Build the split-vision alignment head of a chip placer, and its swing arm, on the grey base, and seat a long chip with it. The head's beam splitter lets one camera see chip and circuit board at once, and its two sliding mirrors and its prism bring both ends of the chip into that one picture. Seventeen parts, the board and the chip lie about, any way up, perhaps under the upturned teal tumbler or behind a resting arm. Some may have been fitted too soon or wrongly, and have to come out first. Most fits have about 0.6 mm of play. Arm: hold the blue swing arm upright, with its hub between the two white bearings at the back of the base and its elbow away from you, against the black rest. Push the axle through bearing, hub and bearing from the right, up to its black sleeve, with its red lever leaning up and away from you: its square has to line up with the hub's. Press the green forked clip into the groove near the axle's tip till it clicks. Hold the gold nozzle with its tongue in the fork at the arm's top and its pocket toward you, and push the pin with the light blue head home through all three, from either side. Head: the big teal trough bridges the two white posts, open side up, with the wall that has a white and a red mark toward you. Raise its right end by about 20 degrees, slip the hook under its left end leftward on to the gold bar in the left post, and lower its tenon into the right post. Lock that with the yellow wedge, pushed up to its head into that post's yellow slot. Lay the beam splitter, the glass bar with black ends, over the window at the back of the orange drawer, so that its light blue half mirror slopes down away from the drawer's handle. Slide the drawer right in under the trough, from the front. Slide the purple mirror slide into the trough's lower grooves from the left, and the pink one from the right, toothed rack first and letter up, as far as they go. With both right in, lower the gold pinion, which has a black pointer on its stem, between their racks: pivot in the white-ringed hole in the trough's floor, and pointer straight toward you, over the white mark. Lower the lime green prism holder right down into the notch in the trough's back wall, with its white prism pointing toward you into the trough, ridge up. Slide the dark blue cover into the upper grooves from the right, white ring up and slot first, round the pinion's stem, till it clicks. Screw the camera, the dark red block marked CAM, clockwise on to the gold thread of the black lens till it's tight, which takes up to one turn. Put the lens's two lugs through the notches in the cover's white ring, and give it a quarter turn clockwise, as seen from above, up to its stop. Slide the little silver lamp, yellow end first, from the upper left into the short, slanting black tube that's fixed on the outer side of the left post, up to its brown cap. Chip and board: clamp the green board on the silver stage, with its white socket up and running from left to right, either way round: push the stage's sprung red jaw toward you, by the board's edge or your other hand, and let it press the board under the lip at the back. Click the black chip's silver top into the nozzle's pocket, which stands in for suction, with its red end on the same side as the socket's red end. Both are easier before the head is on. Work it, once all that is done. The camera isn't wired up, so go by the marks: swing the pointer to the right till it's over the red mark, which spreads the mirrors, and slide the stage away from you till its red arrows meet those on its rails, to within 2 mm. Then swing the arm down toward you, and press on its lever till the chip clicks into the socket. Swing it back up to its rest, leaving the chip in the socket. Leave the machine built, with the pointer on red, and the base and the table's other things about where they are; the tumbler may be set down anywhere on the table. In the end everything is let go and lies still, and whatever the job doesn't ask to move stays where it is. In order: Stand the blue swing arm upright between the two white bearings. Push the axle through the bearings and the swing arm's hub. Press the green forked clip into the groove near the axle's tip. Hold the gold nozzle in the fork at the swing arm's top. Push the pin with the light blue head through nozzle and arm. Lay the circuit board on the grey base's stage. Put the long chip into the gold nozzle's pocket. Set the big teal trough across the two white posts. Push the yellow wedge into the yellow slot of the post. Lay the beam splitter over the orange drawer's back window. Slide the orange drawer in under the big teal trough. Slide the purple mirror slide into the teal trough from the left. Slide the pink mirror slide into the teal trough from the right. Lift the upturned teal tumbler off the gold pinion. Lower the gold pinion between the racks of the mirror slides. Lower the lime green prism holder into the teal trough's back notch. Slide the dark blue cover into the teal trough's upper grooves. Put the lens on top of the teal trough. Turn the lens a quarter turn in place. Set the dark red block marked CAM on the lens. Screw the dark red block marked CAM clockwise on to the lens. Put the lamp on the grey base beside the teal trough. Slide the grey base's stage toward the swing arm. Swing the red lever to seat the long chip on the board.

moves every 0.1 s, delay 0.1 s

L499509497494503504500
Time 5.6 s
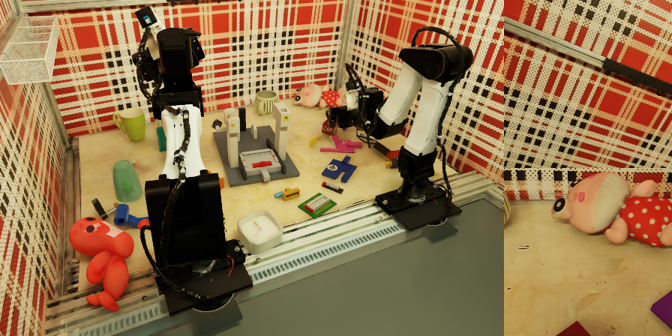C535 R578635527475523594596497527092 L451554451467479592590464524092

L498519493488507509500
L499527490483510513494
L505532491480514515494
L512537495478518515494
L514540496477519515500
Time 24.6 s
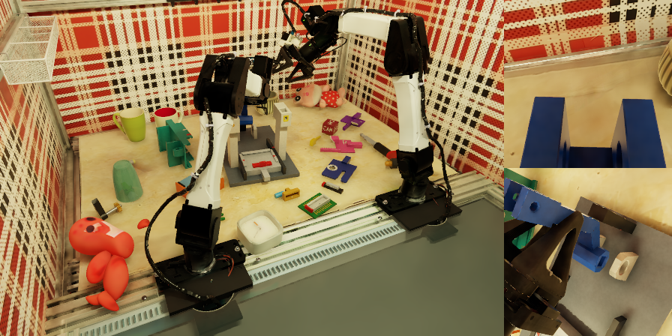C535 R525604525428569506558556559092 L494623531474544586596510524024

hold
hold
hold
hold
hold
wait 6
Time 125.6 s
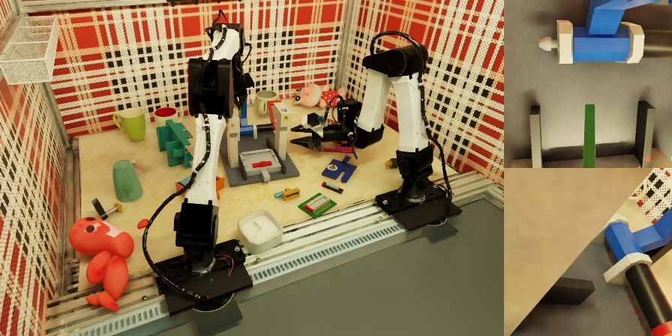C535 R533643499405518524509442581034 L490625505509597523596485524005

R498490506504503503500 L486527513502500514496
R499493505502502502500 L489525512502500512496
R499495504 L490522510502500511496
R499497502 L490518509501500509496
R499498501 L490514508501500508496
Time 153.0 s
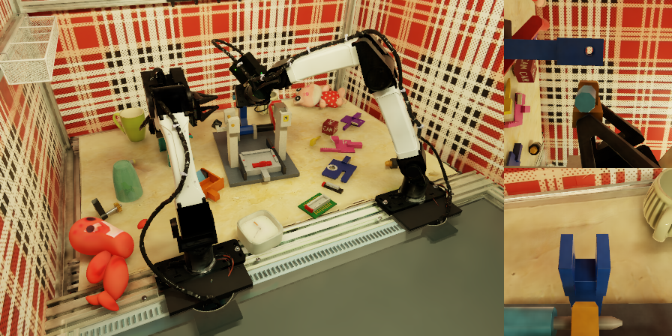C535 R497618516478551583597500525049 L473621510587498549497400502031

L516496513500502495500
L522483512504501499500
L524479515506501500500
L523484516504500500500
L520486516503499500500
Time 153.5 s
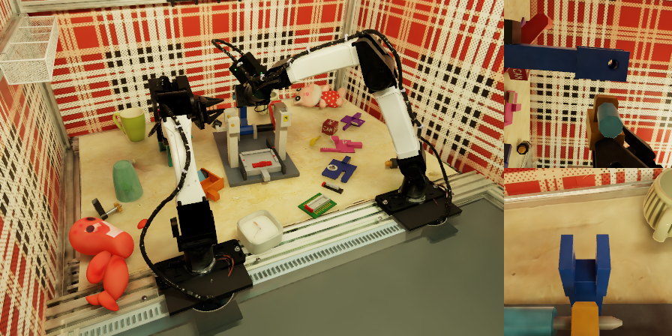C535 R497618516478551583597500525049 L479622513589496546493400504031

L513491513
L512493512
L511493512
L511492513502498501500
L511492511
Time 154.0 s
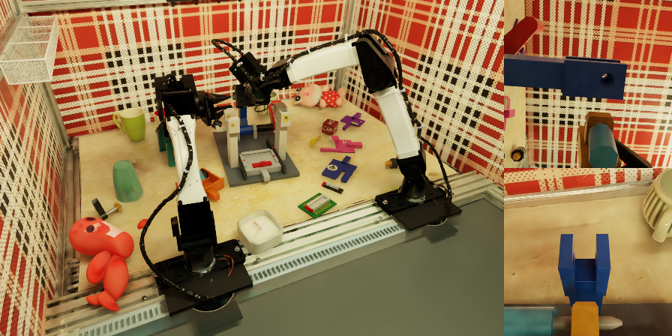C535 R497618516478551583597500525049 L485621516588495546492400504031

L510493510
L510493510
L510492510503499501500
L511491510503499501500
L509493508
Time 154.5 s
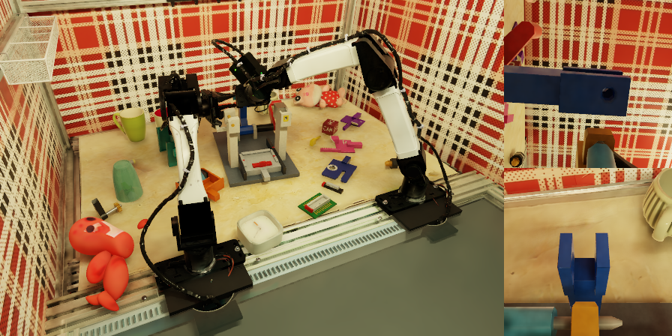C535 R497618516478551583597500525049 L488621518588496547493400504031

L506494507
L504494506
L503494506
L503494505
L503494505
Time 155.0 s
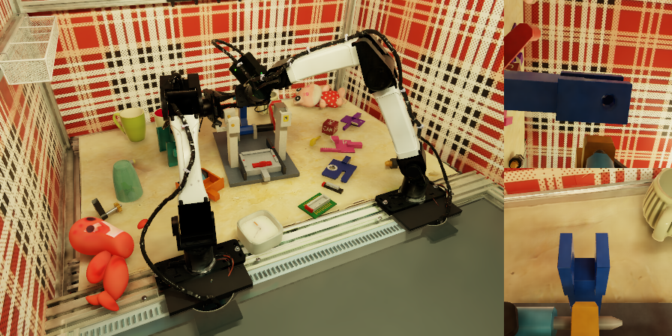C535 R497618516478551583597500525049 L489621519588496547493400504031

L503495504
L502498502
hold
hold
L500500500500500500469
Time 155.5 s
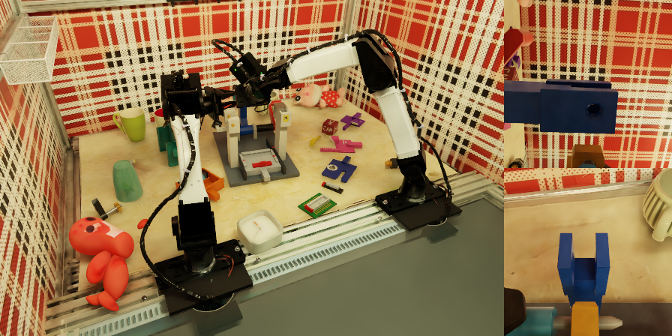C535 R497618516478551583597500525049 L489619520588495547493400502031

L500500500500500500469
L500500500500500500487
L500500500500500500488
L499500500500500500488
hold
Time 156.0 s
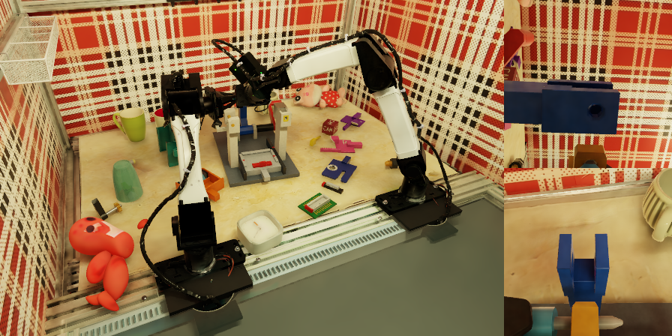C535 R497618516479551583597500525049 L489619520588495547493400502013

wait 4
L496500499
L492500499
L490500498
L489500497
L487500496
L485499496
L483499496
R502500501 L482499496
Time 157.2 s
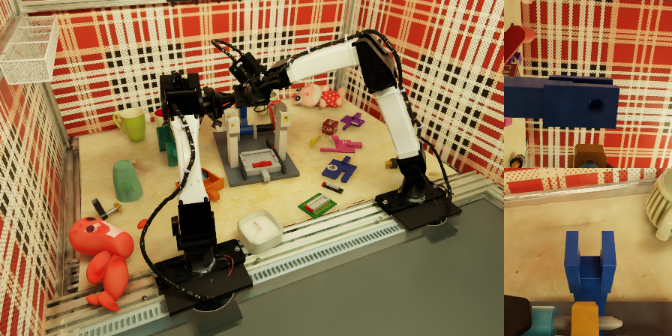C535 R496618516477551583597501526049 L488619519589496546494400503013

R503500501 L479500496
R504501502 L478500496
R505501503 L477500496
R505501503 L475500496
R506501504 L473500496
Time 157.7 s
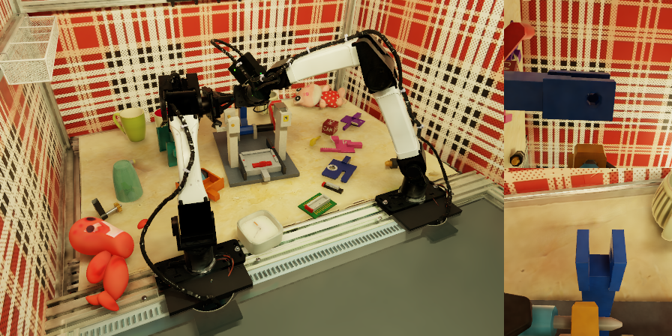C535 R495618515476551583596501527049 L487619519589495545493400503013

R506501504 L471500496500497500490
R507501504 L471500496500497500490
R507501504 L472500497500497500490
R507501504 L473500497500496500490
R508501505 L473500497500496500490
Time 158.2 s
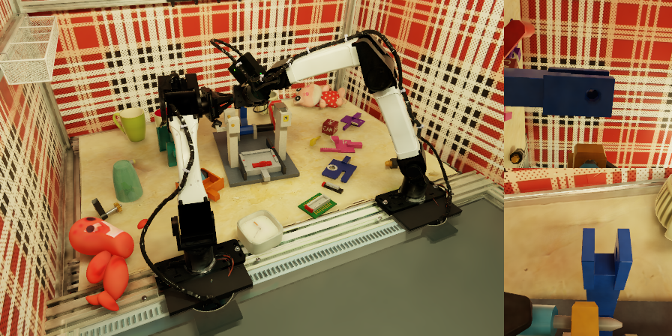C535 R495618514475551582596502528049 L487619518589495545493400503013

R508501505 L473500497500496500490
R508501505 L473501497500496500490
R508501505 L473500497500496500490
R508501505 L473501498500496500490
R508501505 L473500497500496500490
R508501505500503498490 L473501497500496500490
R508501505500503498490 L474500498500496500490
R508501505500503498490 L474500498500496500490
R508501505500503498490 L474500497500496500490
R508502505500503498490 L500500500500500500490
R508501505500503498490
R508501505500503498490
R505500504 L496499499
R503499503 L493497498
R502498502 L493497498
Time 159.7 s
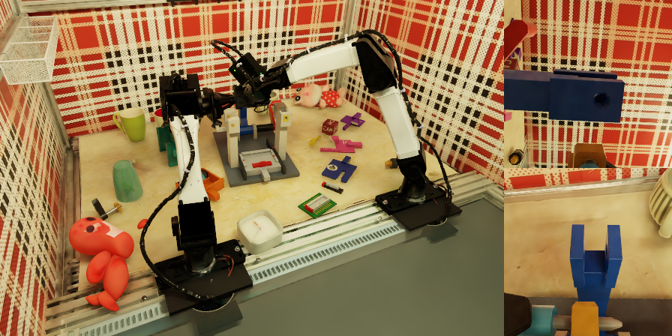C535 R496619515477552582596500527049 L488620519589495545493400504013

R502498503 L493497498
R502498502 L495497498500499503490
R502498502 L498497497499498506490
R502499502 L498497497502497508490
R502497503 L498495497505496509490
R498497500 L500496497498497505490
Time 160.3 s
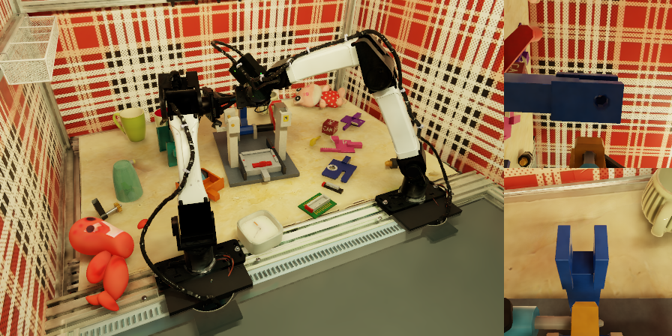C535 R499619517481552584597498523049 L486620519588499547498400502013

R487498490499494503490 L509496496489500501490
R481499484499492504490 L512496496495501500490
R481499484498492504490 L509495496505501502490
R485500488498493504490 L510494497509501502490
R492500494498495502490 L509495496501501500490
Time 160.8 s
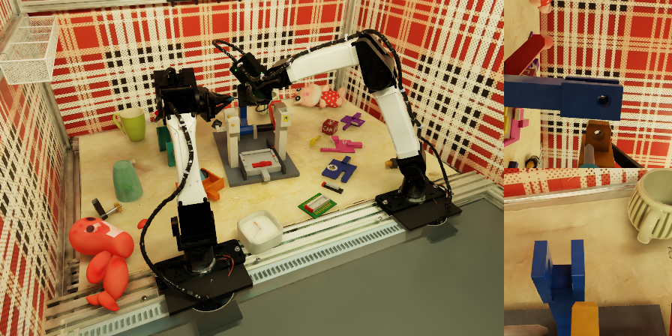C535 R498619517481551584597499523049 L483619519587502549501400501013

R497500499 L508499496490501497490
L507502495494501498490
L507500495502501500490
R502499501 L508497495502502500490
R502497501 L509497494498502499490
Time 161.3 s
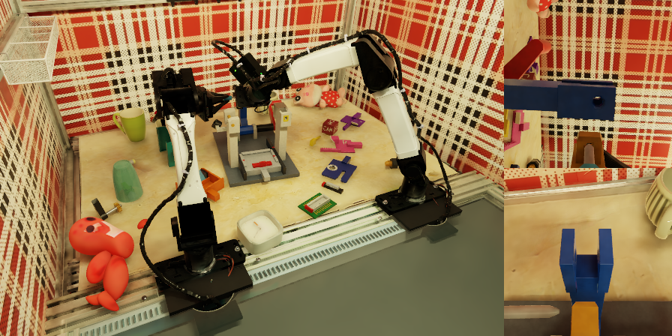C535 R497619516478552583597500526049 L481619519587502550501400502013

R502497500 L511500495495503498490
R502497500 L512500495495503499490
R501497500 L513500496496503499490
R501496501 L513499496497502499490
R501495501 L513497496
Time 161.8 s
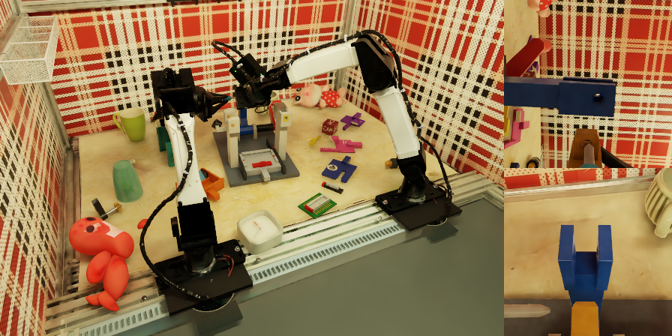C535 R497620516478552583597500526049 L481620519587502550500400503013

R501496500 L513497496
R500497500 L512497496
L509496497
L507494499
L504494500
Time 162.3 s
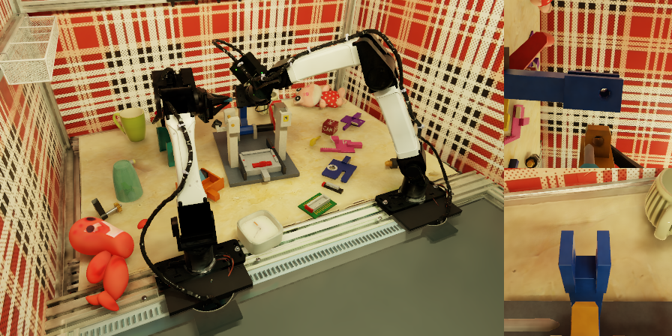C535 R497619516478551583597500526049 L483620518587502548500400504013

L501498500
hold
L499502501
hold
hold
hold
L500500500
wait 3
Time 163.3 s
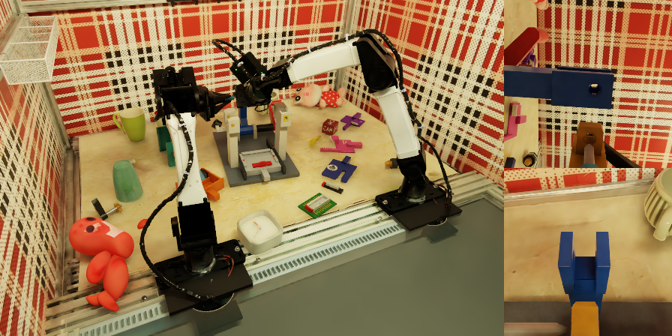C535 R497618516478551583597500526049 L483619517588502548500400504013

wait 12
L495499502501501500490
L490499505502501501490
L488499510503501501490
L487499514504501501490
L488505511
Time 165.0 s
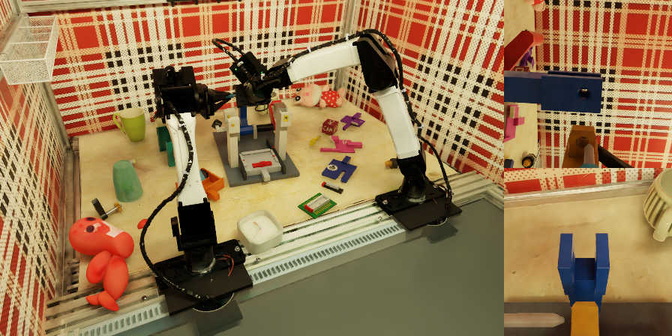C535 R497618516478551583597500526049 L482615519588501548501400501013

L489514511
L491517510
L492514512499502500490
L492512510
L492513510499502500490
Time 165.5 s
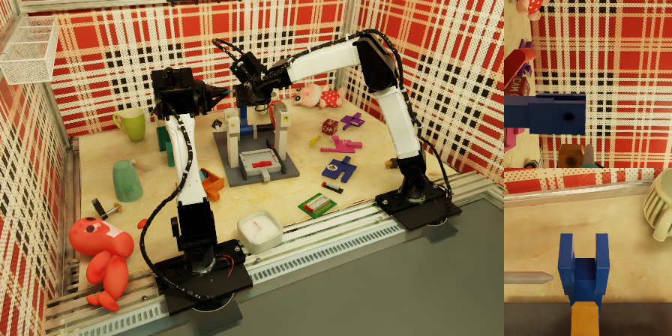C535 R497618516478551583597500526049 L480615522588501548501400499013

L492515510
L491517511499501500490
L492517508
L493516505
L494515504
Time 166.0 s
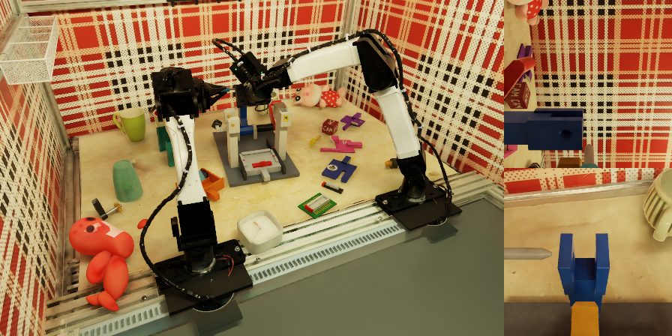C535 R497618516478551583597500526049 L479615525588500548502400498013

L495514504
L495514504
L495514504
L495514502
L497510501
L499503500
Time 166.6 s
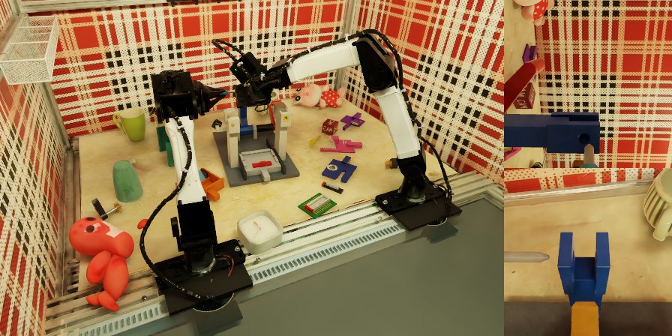C535 R497618516478551583597500526049 L478618526588501547501400499013

hold
L501497500
L501498500
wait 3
R500499501
R499499502500501500490
R499499502
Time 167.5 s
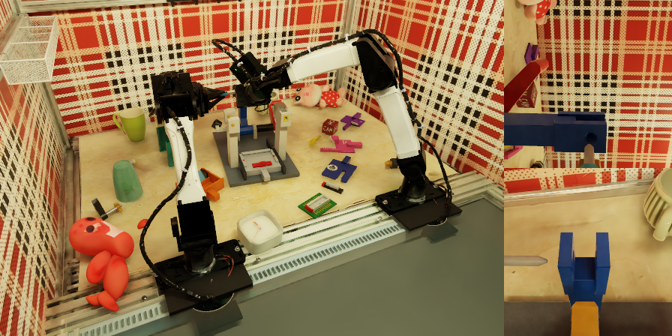C535 R497618516478551583597500526049 L478619526588501547501400500013

hold
R501501503
R501501505
R500501507
R500501509
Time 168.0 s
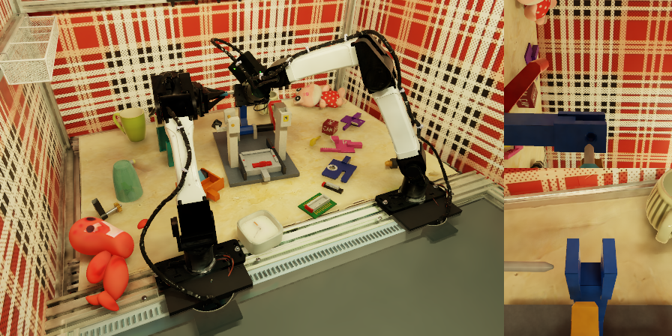C535 R496618517478551583597500525049 L478619526588501547501400500013

R500501508
R500501505
R500501503
R499500502
R499500503
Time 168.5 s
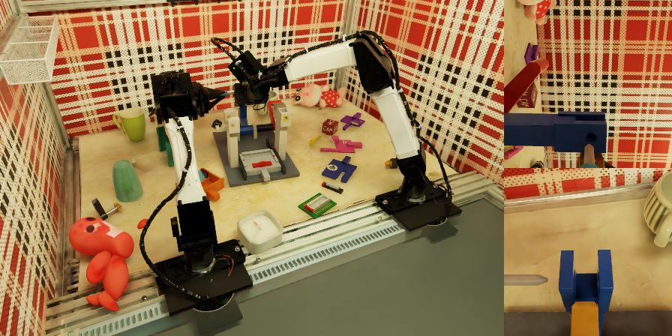C535 R496618519479551583597501524049 L478619526588501547501400500013

R499500503
R500502502
R500502502
R499502501
R499502501
R498502501
R499501502
R498501502
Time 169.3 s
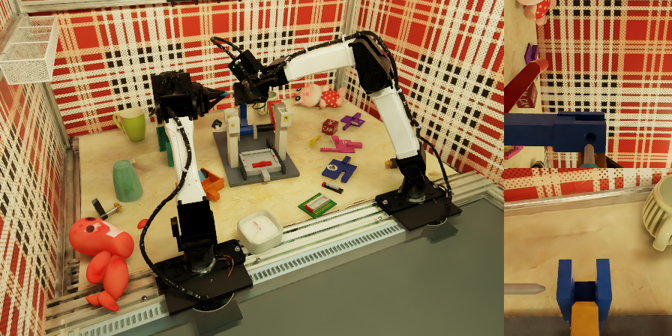C535 R496618520479551584597500524049 L478619526588501547501400499013

R499501501
R498501501
R498501500
R498501501
R499501502
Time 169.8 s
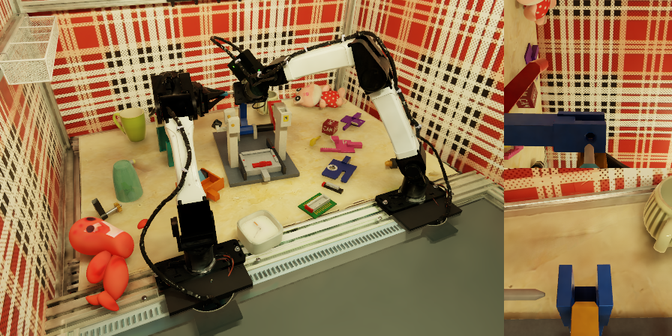C535 R495618521479551584597500524049 L478619526588501547501400499013

R499501502
R498501502
R498501503
R498501503
R498501505
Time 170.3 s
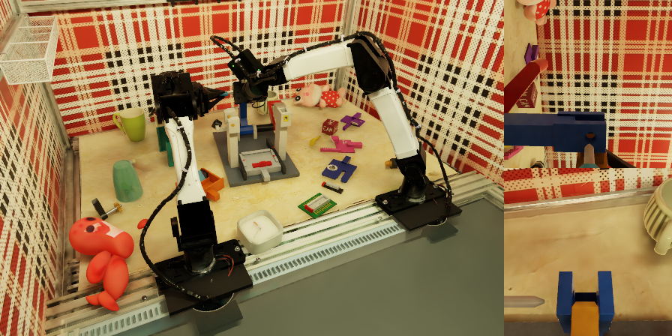C535 R495618522479551584597500524049 L478619526588501547501400499013

R497501507
R496501508
R497501505
R498501501
R499501499
